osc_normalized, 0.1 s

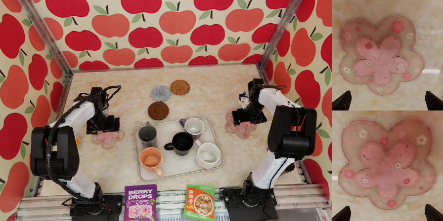R 316 -354 54, 3 -1 -100, 6 -100 1, 91. L 302 283 65, 7 0 -100, 6 -100 1, 92. Camera -135 20 890, 54 -1 -84, -4 -100 -2

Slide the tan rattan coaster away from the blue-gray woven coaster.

[0.058, 0.056, 0.019, 0.012, -0.041, 0.018, -0.99, 0.040, -0.021, 0.010, -0.010, -0.019, -0.071, -0.99]
